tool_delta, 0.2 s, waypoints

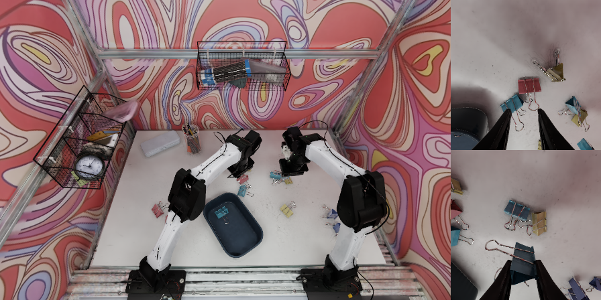R 263 775 503, -3 99 14, 99 1 13, 30. L 61 789 525, 4 97 23, 80 -17 58, 35. Camera 884, 0 77 64, 100 0 0

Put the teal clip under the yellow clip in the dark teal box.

R502501493500502500484 L497502499501499501499
